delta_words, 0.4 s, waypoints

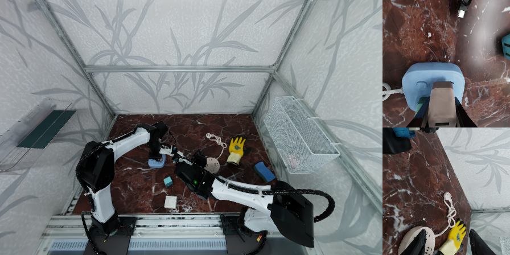R 25 628 330, 5 40 92, 45 -83 34, 54. L -193 728 370, -2 100 -4, 3 -4 -100, 26. Camera 797, 0 77 64, 100 0 0

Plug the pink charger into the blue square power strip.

R tipaway 0 close 1 L left 2 down 18 near 6 tipnear 1 close 26
